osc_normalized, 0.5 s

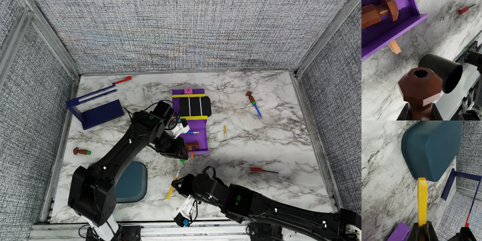R 161 65 148, 31 73 -60, 25 55 80, 7. L 261 38 142, -28 -58 -76, -31 -70 64, 21. Camera 32 49 914, 44 -1 -90, -2 -100 0

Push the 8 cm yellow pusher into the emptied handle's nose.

[0.084, -0.029, 0.003, 0.000, 0.000, 0.000, 1.00, 0.000, 0.000, 0.000, 0.000, 0.000, 0.000, 1.00]
